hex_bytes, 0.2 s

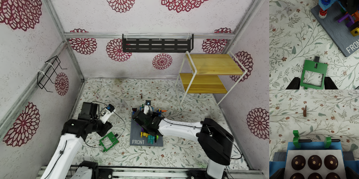R 74 730 411, 4 60 80, 100 0 -5, 86. L -152 647 296, 33 85 42, 78 1 -62, 33. Camera 833, -1 76 65, 100 1 0

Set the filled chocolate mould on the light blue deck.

7F97F97EB8008008001737E880980F7FE7E1807A6D
